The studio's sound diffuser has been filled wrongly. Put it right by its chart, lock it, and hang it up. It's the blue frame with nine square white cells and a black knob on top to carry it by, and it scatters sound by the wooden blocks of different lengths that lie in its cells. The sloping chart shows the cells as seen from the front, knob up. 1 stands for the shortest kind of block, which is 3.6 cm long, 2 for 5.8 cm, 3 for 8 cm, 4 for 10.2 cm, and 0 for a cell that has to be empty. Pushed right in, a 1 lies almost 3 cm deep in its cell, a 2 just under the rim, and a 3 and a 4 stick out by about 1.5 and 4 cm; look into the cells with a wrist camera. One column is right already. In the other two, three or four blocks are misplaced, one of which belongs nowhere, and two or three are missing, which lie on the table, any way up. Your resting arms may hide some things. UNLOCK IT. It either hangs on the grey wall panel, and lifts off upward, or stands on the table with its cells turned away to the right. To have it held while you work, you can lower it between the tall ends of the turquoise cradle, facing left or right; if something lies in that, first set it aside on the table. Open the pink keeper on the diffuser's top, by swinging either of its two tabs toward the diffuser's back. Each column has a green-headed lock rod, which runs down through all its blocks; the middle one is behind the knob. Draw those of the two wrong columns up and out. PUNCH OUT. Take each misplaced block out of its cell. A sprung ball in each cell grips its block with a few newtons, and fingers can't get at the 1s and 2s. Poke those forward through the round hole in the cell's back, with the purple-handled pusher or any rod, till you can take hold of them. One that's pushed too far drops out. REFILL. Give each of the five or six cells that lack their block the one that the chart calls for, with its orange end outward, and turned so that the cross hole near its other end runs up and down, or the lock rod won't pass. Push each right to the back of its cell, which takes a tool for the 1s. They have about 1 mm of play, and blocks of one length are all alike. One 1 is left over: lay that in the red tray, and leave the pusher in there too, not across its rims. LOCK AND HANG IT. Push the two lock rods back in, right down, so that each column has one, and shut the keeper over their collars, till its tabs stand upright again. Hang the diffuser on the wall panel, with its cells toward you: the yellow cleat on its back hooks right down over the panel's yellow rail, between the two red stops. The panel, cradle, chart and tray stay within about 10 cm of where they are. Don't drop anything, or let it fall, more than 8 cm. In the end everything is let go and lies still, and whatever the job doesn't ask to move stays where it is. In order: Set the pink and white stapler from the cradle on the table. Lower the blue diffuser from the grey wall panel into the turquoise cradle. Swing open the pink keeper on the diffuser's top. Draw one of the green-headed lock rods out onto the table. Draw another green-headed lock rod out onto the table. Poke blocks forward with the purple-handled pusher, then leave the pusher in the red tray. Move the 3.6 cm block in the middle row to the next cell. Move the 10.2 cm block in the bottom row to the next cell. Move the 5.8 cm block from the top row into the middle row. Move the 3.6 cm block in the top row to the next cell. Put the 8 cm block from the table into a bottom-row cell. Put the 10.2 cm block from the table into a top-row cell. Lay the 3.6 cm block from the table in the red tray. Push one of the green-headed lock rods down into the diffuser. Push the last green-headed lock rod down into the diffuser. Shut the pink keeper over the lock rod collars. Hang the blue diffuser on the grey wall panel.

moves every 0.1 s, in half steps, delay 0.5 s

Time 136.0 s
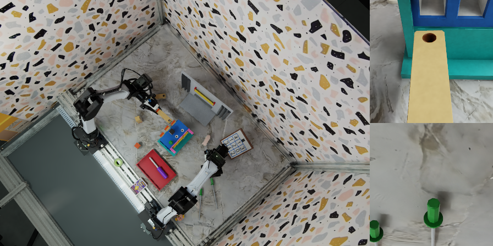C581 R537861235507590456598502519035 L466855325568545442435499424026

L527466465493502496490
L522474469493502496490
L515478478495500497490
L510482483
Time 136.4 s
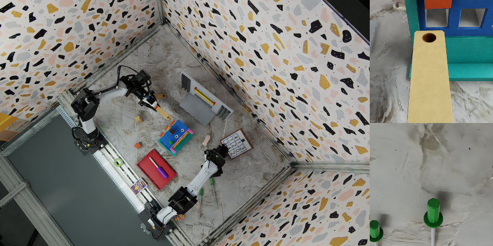C581 R537861235507590456598502519035 L466848326569545442435502424026

L507484483
L506486481
L503488483
L500488484
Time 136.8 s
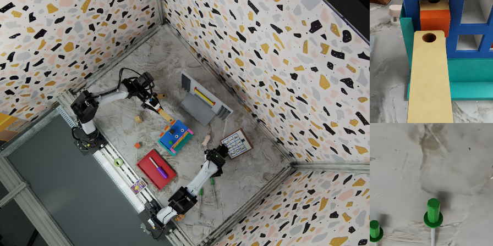C581 R537861235507590456598502519035 L471846321568543441434501425026

L497488489
L496488491
L495490493
L492490493
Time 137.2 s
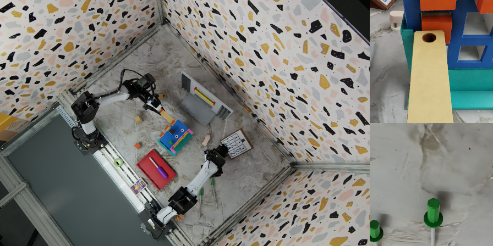C581 R537861235507590456598502519035 L473845319568542440434500425026

L492490493
L492490493
L494492494
L496494495
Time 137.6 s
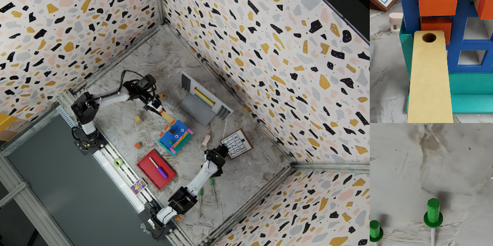C581 R537861235507590456598502519035 L473845319568542441434500425026

L498498496
hold
hold
hold
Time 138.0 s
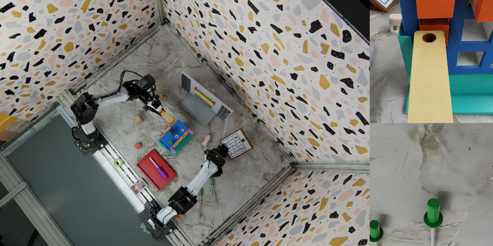C581 R537861235507590456598502519035 L473844318569542441434501425026

L502500497500502500490
L506500494501504498490
L506498494
L507498495
L505498499
L506498501
L505498503
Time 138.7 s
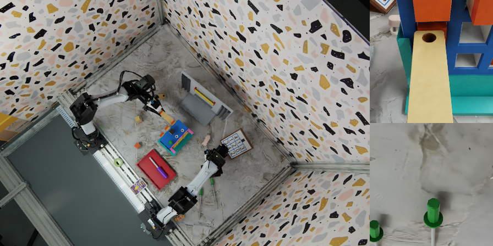C581 R537861235507590456598502519035 L473843318568542440434500425026

L505498503
L505498503
L505498503
L505498503
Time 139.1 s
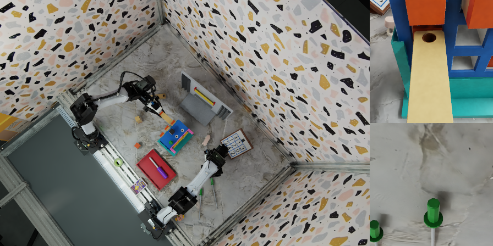C581 R537861235507590456598502519035 L473843317568542440433501425026

L505498503
L505498503
L505498503
L503500502
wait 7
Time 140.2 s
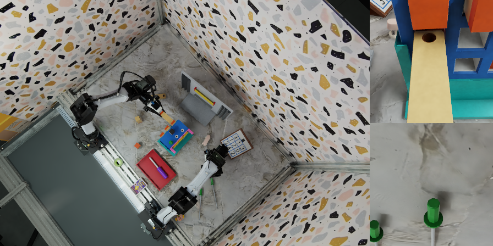C581 R537861235507590456598502519035 L473843317568542440433502425026

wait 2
L504500498
L507500495
L514498492
L515498490
L516498493
L515498490
L518498489
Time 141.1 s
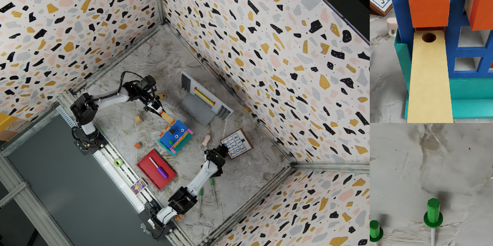C581 R537861235507590456598502519035 L474843317568542440433502426026

L519498488
L519500488
L520500486
L517500487
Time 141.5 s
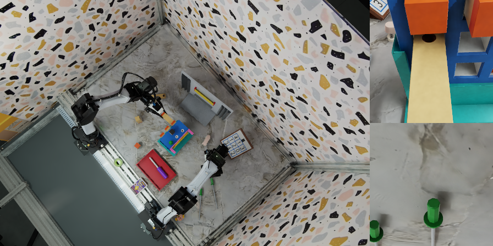C581 R537861235507590456598502519035 L475843315568541439433502426026

L514500487
L512500491
L509500492
L508500493
